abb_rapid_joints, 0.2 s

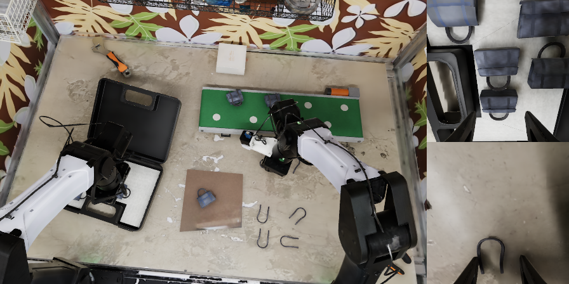R joints 19 116 77 -46 -6 -50, 357 -156 17, 4 13 -99, 94 -35 -1, 46. L joints -15 88 51 -52 -6 -91, 240 261 53, 2 10 -99, 97 -25 -1, 55. Camera 62 -3 875, 37 2 -93, 8 -100 1
T_ROB_R: MoveAbsJ [18.9,115.8,77.1,-46.0,-6.1,-50.5], vmax, fine, tool0;
T_ROB_R: g_MoveTo 46.4;
T_ROB_L: MoveAbsJ [-15.1,87.7,50.9,-52.4,-5.9,-91.1], vmax, fine, tool0;
T_ROB_L: g_MoveTo 54.6;

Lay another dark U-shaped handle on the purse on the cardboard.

T_ROB_R: MoveAbsJ [19.4,115.1,75.5,-45.6,-6.1,-50.7], vmax, fine, tool0;
T_ROB_R: g_MoveTo 46.1;
T_ROB_L: MoveAbsJ [-15.1,87.7,50.9,-52.4,-5.7,-91.1], vmax, fine, tool0;
T_ROB_L: g_MoveTo 54.3;
